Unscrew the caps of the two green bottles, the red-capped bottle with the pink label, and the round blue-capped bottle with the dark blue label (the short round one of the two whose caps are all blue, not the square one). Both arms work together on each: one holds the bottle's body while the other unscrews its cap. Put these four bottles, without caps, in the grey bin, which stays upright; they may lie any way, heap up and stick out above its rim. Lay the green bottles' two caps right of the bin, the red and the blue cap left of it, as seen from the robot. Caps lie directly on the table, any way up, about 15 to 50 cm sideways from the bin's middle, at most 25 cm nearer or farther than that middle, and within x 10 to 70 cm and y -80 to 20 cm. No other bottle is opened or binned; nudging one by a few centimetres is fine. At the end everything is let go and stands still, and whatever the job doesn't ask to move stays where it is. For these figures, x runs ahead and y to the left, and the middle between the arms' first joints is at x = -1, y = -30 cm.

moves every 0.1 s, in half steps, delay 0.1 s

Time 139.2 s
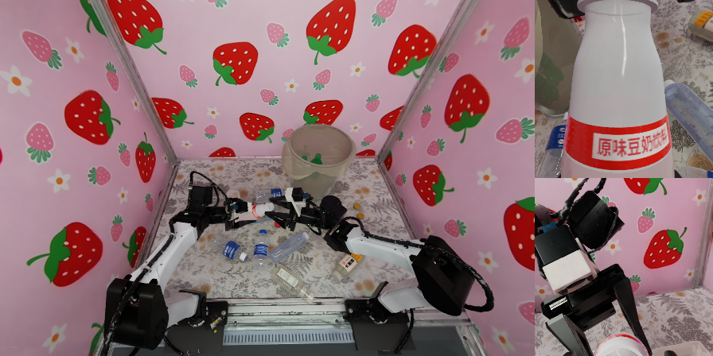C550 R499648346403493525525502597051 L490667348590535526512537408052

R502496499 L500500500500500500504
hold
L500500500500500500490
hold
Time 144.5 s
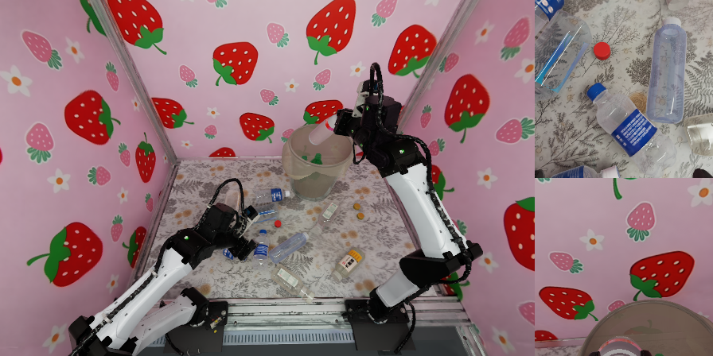C550 R559596398491522597597523504024 L487673330551573545566500425084

R543622556454526496490 L495526498491444508500
R535620554459524496490 L494528497491444508500
R531616551463520496490 L491528496492444509500
R524612551468518495490 L490526494493444508500
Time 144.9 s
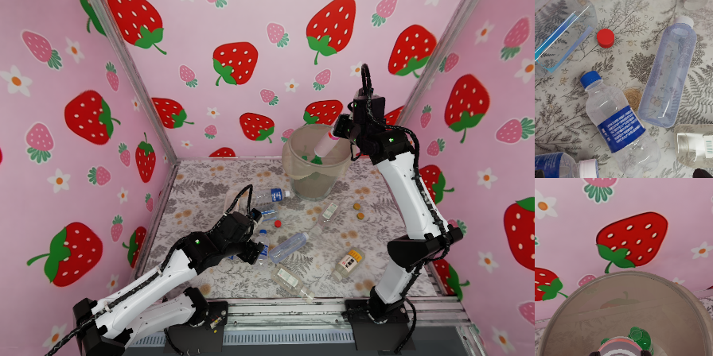C550 R564611405501540591597521490024 L490676327541576549579497439084

R518610552469516494490 L492526493496444509500
R510606554471512493490 L492522493499442507500
R504606553474510494490 L493516495504442507500
R505608550475508493490 L494512497508442507500
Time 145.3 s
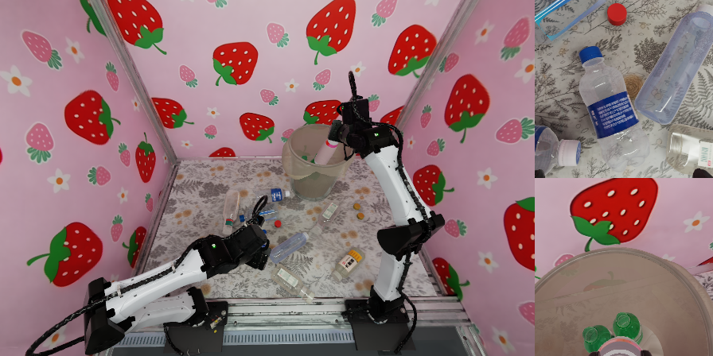C550 R565626413506553584597516483024 L493683323526581552591497458084

R505610545474508491490 L496508498513444507500
R503610546474506491490 L498508497519444505500
R502614545474506491490 L497508495524446505500
R505616541474506491490 L489498504521458504500
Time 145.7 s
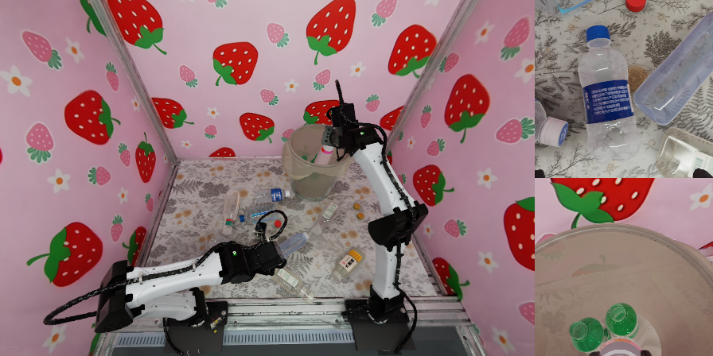C550 R563638417508561579598511481024 L495686319515581557597500475084

R506616536477506492490 L483488514520468503500
R508608535477506492490 L480480521517478502500
R510586526483506494490 L481480520514486504500
R511584524484506495490 L482484517511490507500
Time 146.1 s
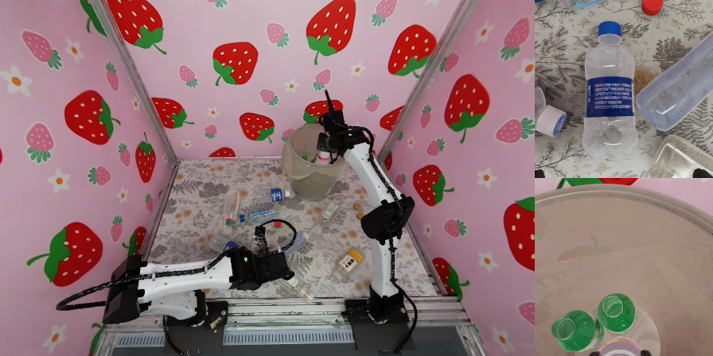C550 R562651421511567573598506480024 L496687318508579561599499488084

R511576519485506494490 L484486516511494507500
R511574519485506494490 L486488512509496508500
R512578521484506495490 L489494509507498508500
R511574519485506494490 L493498504505498504500
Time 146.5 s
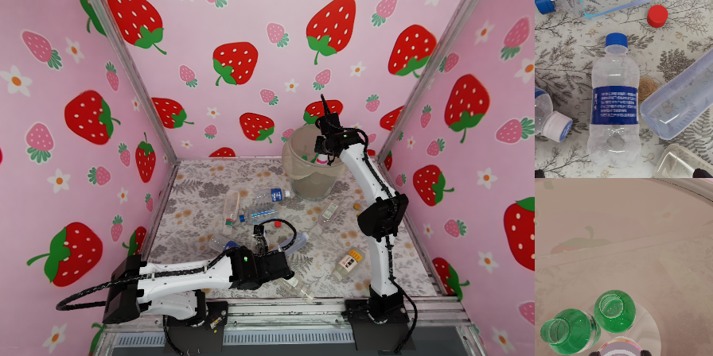C550 R562657423512570570598504480024 L495685320506576564600501490084

R513562515488506495490
R513552511489506497490
R513552511489506497490
R514556513488506495490
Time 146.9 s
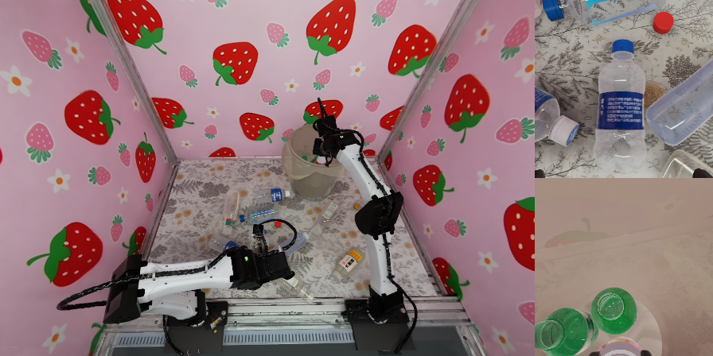C550 R561661424512572568598502480024 L494685321504575566600502492084

R514558513488506495490
R515552510488506495524
R516546507489506497524
R517540506491506496521
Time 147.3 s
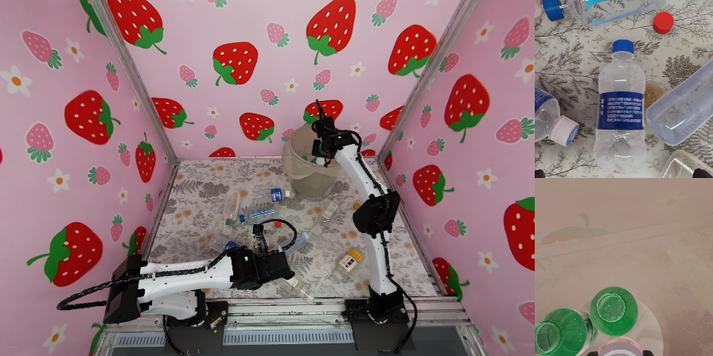C550 R561664425513573567598502480037 L494685321504575566600502492084

R516540505491506496500
R516542505491506496500
R516542505491506496500
R516538505492506498500
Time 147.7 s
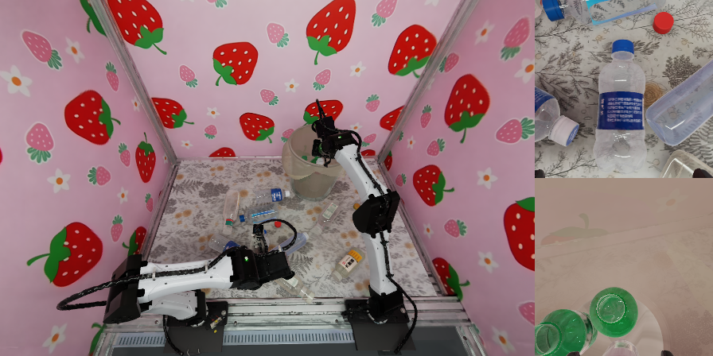C550 R561665425513573567598501479047 L494685321504575566600502492084

R511530503494504497500
R506516499
R501506497
R499504498
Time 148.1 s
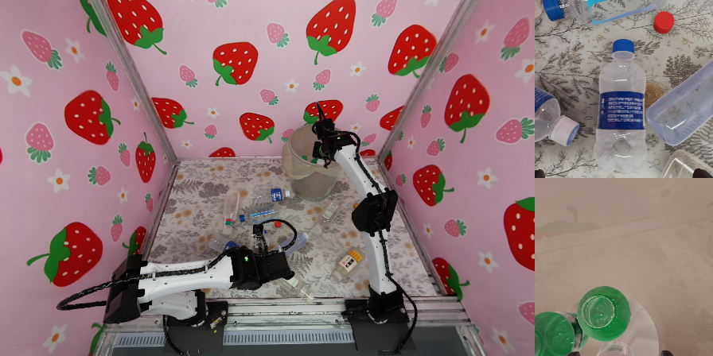C550 R563669426515575564597500477047 L494685321504575566600502492084

hold
hold
hold
hold
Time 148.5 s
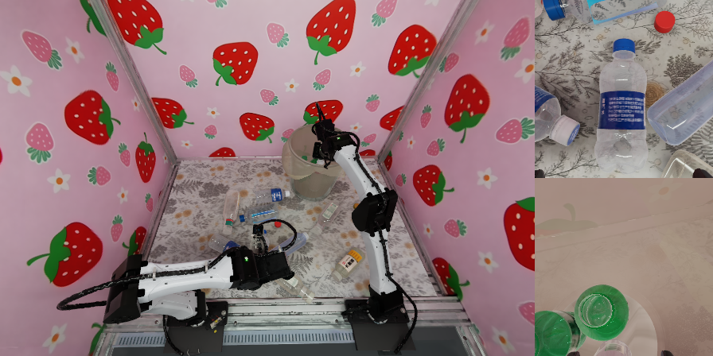C550 R564670426516575564597499477047 L493685321504575566600503492084

R500496500
R500496500
R500494500
R498490501
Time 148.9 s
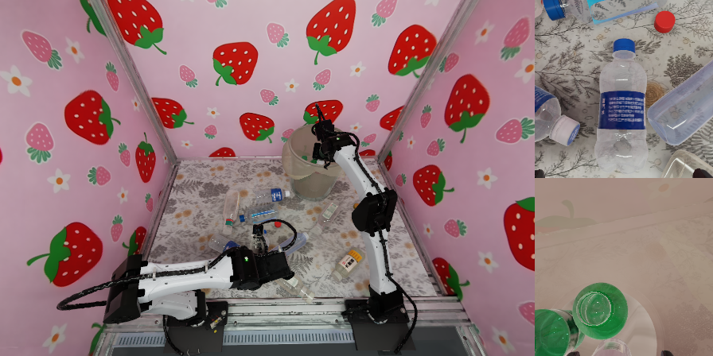C550 R564670426516576563597498477047 L493685321504575566600503492084

R498488501
R499488503
R502474499505500502500 L502516496489502501500
R501460497509500504500 L502532492478504501500
R503430489515500506500 L499560487464504502500
R505402484520500507500 L498580485454506503500
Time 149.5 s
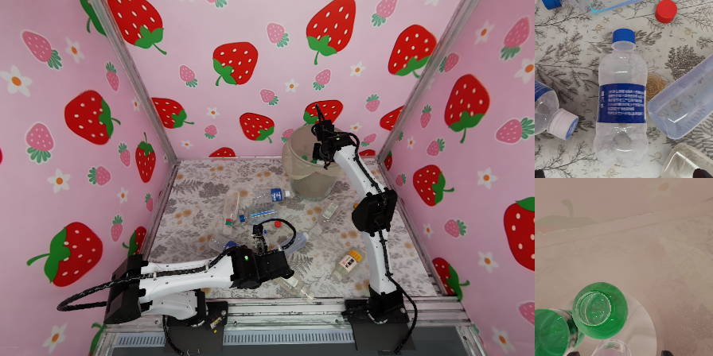C550 R564670426516576563597499477047 L493688320503579561600502492084

R505408484517500506500 L506562485464508502500
R504402479520500507500 L517558490470510496494
R505404476520500507500 L526556497473510490494
R505412476517500506500 L523554503478506489500
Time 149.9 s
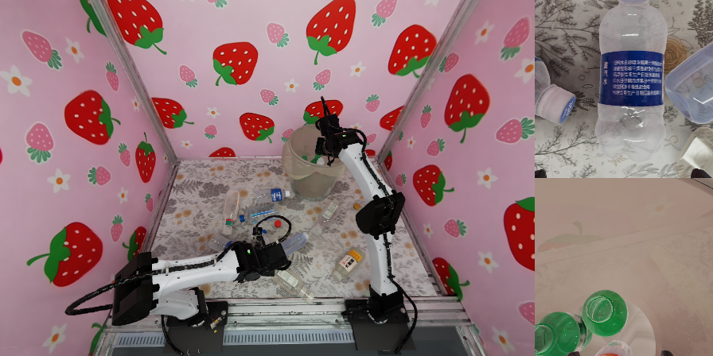C550 R564659424514571569597503477047 L491699318501589545600503491080

R501410461514496508500 L518562511483506494500
R494418448508492509500 L517564518490506494500
R490436450503492510500 L515554519495506496500
R485452449498488508500 L514550520498506497500
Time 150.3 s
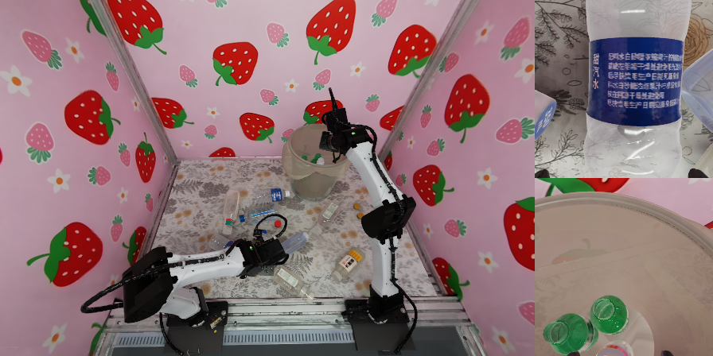C550 R565647420512567574597507477047 L491709318501593536600502491079

R480470452493488508500 L516542521500506496500
R476478454491486508500 L512544521
R475476456493488508500 L510538517
R478468457496488509500 L512522514502504496500
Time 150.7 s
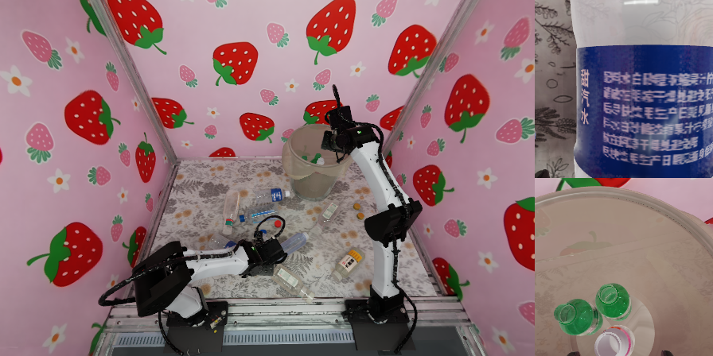C550 R564644415508569572598509480047 L490717320500594534600503491079

R479466459498490508500 L514508513502504496500
R480466461498490508500 L513502511
R482466464499490507500 L509500508
R482468464499490507500 L509500508
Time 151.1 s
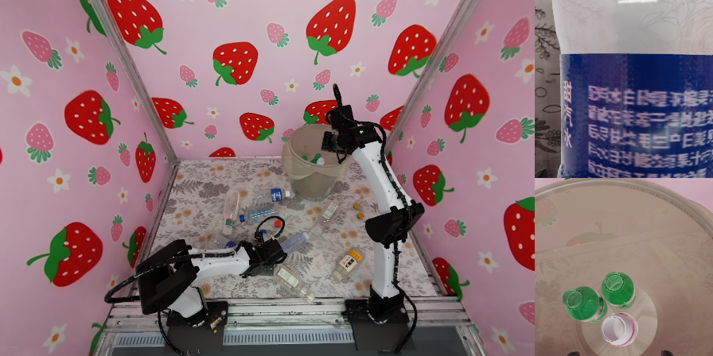C550 R563643412505571571598510483047 L491719321501594535599502490079

R482470464499490507500 L508500507
R483472466498490508500 L508500507
R484478472498492505500 L507498505
R487482477498494505500 L507496505
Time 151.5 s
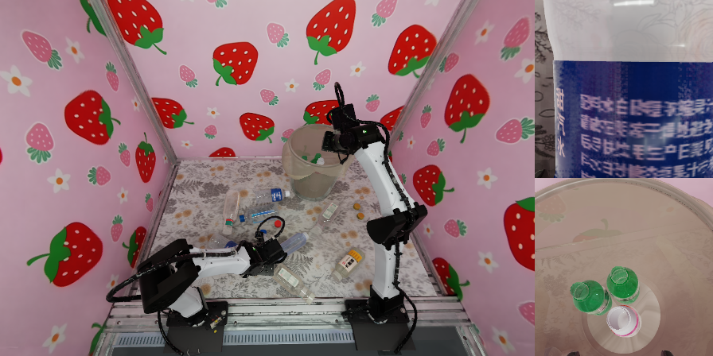C550 R562641409503571570598511485047 L491719321501594535599503489079

R487482482500494504500 L505496504
R487482482500494504500 L504496502
R488480484501494506500 L504498502
R488480484501494506500
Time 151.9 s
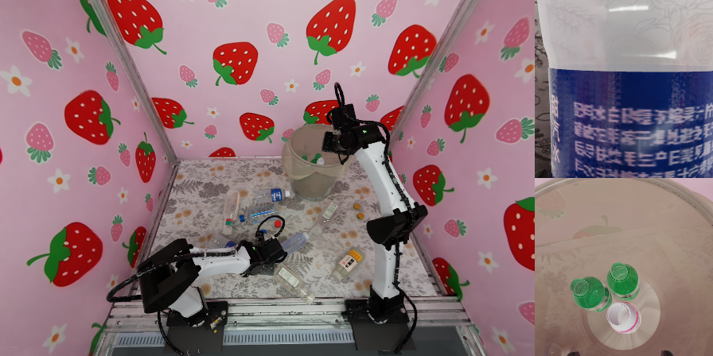C550 R562641408502572570598511485047 L492719322502594535599502489079

R489480485503496505500
R494482490
R497490495
hold
